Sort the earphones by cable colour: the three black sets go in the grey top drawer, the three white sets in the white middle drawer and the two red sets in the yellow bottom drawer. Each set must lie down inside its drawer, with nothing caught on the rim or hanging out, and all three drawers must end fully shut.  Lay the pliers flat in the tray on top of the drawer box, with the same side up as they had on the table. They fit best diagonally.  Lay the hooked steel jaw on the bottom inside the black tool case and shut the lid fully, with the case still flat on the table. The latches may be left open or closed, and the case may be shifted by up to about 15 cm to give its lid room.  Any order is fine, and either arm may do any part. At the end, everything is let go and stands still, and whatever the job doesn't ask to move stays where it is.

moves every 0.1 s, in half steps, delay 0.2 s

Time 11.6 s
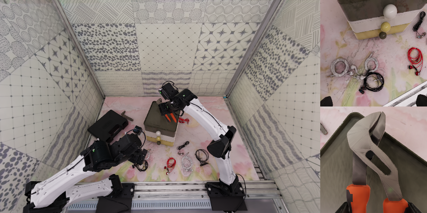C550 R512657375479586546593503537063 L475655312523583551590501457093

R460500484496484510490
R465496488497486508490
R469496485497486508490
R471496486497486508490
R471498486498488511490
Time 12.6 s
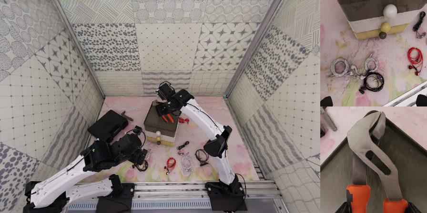C550 R507658374474587542590506544063 L475655312523583551590501457093

R500490504
R502492504
R502492504
R502494504
R503494502
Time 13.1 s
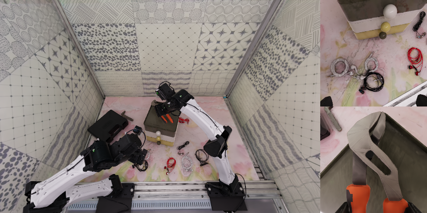C550 R506658374472586542589507545063 L475655312523583551590501457093

hold
R504506500
R504506500
R504506500
R504506500
R504506500
R504506500
R503506499
R507528497
R512550496
R512548496
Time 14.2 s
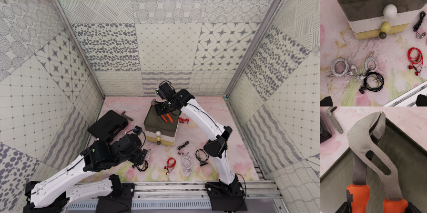C550 R506658374472586542589507545063 L475655312523583551590501457093

R501512503509500508490
R497494505511502509490
R497502505506502506490
R497504505
R498506506
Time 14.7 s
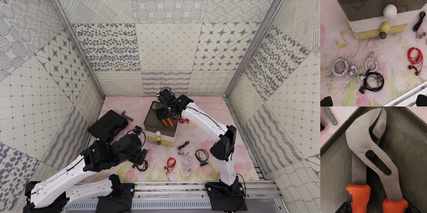C550 R507665372473587541589507545063 L475655312523583551590501457093

R497506505
R497506505
R497506505
R497506505
R497504505
R497502505
R497500505503500502516
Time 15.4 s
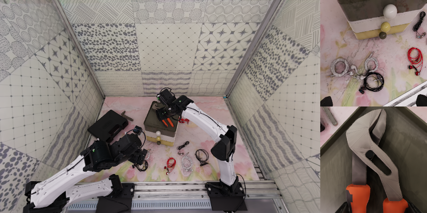C550 R507666372472587542589507545063 L475655312523583551590501457093

R498498503503500502516
R498498503502500501514
R506500494
R511502490495500497500
R511502490495500497500
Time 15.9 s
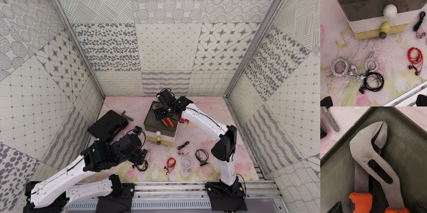C550 R505666374470584545589508545077 L475655312523583551590501457093

R509488489
R508472491
R510446485
R513436480
R512474481494500494500
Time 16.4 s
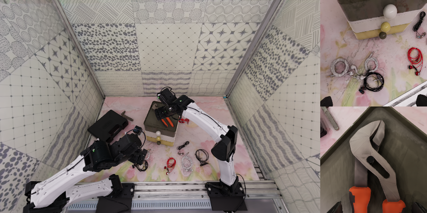C550 R507659373469584545589508545077 L475655312523583551590501457093

R510510485489500491500
R505540492487500487500
R500540496489500488500
R497532501493500493500
R497528501494500494500
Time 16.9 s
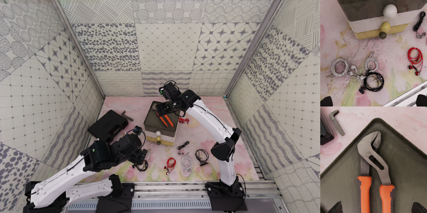C550 R509652371470584545589508544077 L475655312523583551590501457093

R496522500495500497500
R497520501
R497514501
R498508499
hold
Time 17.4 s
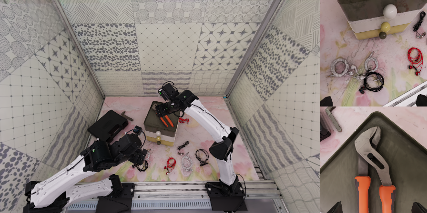C550 R509655371472586543590507544077 L475655312523583551590501457093

hold
hold
hold
hold
hold
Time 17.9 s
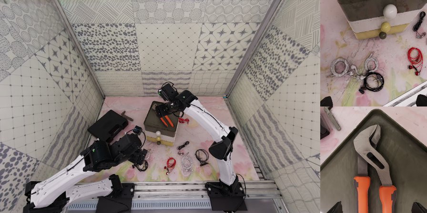C550 R509656371472586543590507544077 L475655312523583551590501457093

R498496499
R498496499
R521494492502488501500 L519512519508496498485
R543494485502478501500 L539522539518490495485
R559484478505468503500 L555534556526486493492
R543456492512474510500 L544526547520488494500
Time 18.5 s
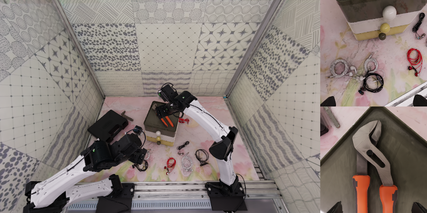C550 R511661369474589538588506547077 L476656313524581553591501458079

R538442493516470512494 L548520554525484490485
R538450489516466512494 L554516560530482486485
R550468477512460507500 L562524567533480485492
R537472483510468506500 L547516553526484488500
R536466485512468507500 L550512555527484487485
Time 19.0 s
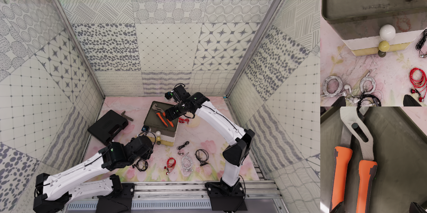C550 R523659367467588535580507559072 L486664322521574564593504464064

R538468484512464507500 L552510559531482484485
R552474474508458505500 L560522566533480485493
R539470480508468505500 L544518549526486488500
R544472471508462505493 L526500530519490488500
R555480461506454506493 L511484516514494490500
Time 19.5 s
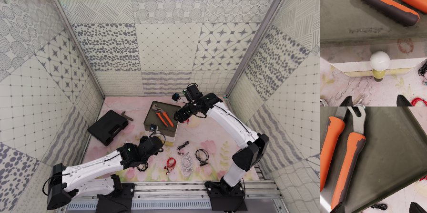C550 R533657366460586532570507571072 L496671332519564575596505472050

R547486459504456505500 L504488509510494495500
R553492460506454506500 L500496504507496497500
R549498453507446504500 L499498502504496500500
R546512446506438506493
R545520448506436506493 L498504499
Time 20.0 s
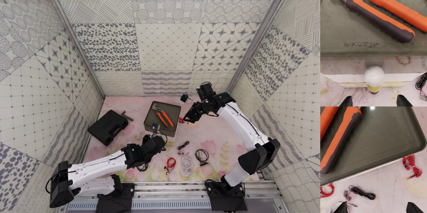C550 R543658362453585523554506584065 L497668334520558579597501475050

R529532447506434506492 L498506499
R517540447506432509500 L498506499
R503552450506432509494 L498506499
R494562454505434510500 L500504500
R485572460505438510495 L500504500
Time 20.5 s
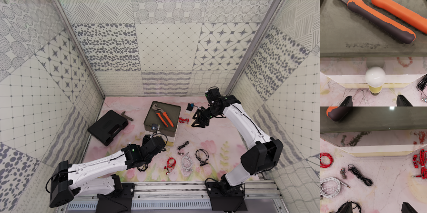C550 R551667356448585508522505597053 L497669334519558580597502476050

R480578468505442510500
R480562480505454510500
R477560483505456510500
R474564481505454510500
R473558478504458509500
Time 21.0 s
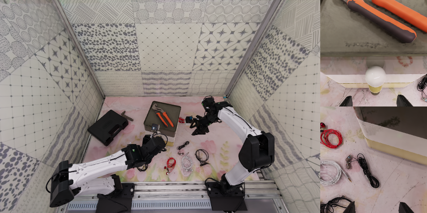C550 R550682350447584493492503600049 L497669334519558579597502476050

R473564476501458510492
R474558477501460510492
R476556475501460510500
R481538478499470509500
R482530479499474509500
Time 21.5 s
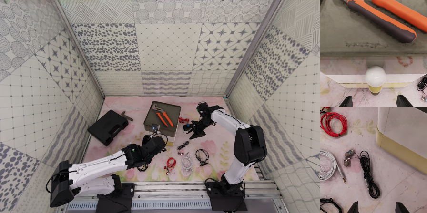C550 R547696347449584482469501595042 L497669334519558579597502476050

R484524480498478506500
R483528478496478507500
R484528476494480506500
R489524476492482505500
R489518476492484505500
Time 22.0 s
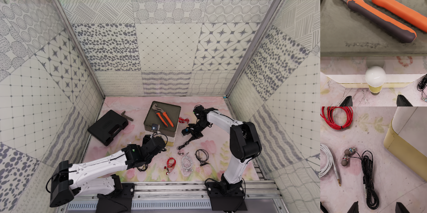C550 R545702346450584479458498591042 L497669334519558579597502476050

R491516477492486505500
R491516477493486503500
R491516477493486503500
R492512476492490502500
R493508477492492502500
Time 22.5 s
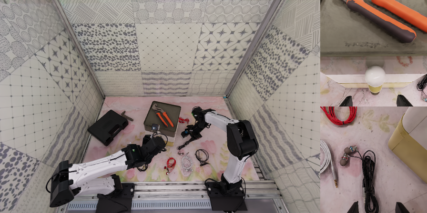C550 R544706346451584476452497588042 L497669334519558579597502476050

R495504478492494502500
R497502479492494502500
R497502479490494501500
R498502477490496501500
R497502479490496501500
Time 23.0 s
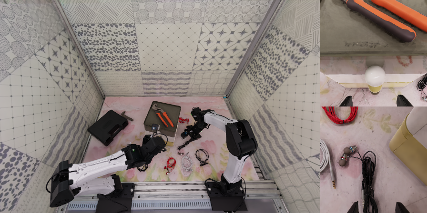C550 R543707346451584476450496587042 L497669334519558579597502475050

R497498482490498501500
R499498487492498502500
R498496492
R498496499
R499496502
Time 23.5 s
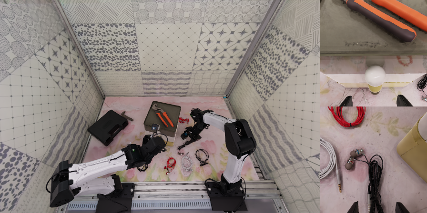C550 R543707343452583471449500586042 L497669334519558579597502475050

R500496504
R498498506
R498498506
R498498506
R500498504
R500498504
hold
R500498504
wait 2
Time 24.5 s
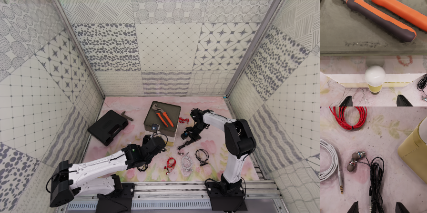C550 R543707343451582471448500586042 L497669334519558579597502475050

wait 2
L509518523500502500500
L517536544500504500500
L518534542
L520522536504506498500
L526504530507506493500
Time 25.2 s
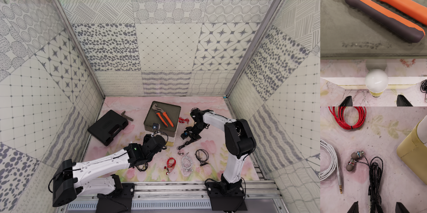C550 R543707343451582471448500586042 L497675338516561578597505476050

L520496524508504491500
L513496517504502493500
L509492508504502493500
L507490507503502495500
L507492507505502496500
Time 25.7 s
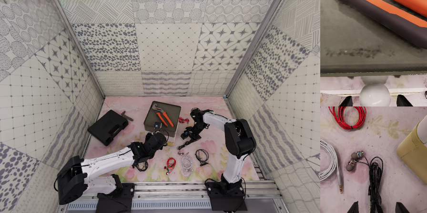C550 R543707343451582471448500586042 L499677341519560578597503474050

L506492506
L504494505
L501498503
L499500502500500500470
L500500500500500500470
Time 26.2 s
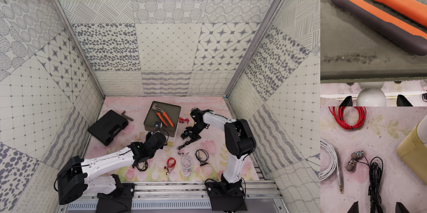C550 R543707343451582471448500586042 L500676341521558579596502473050

L500500500500500500484
L501500498500500500492
L501500498500500500492
L501500498500500500493
L497500486
L494500472
L482500446
L476500421
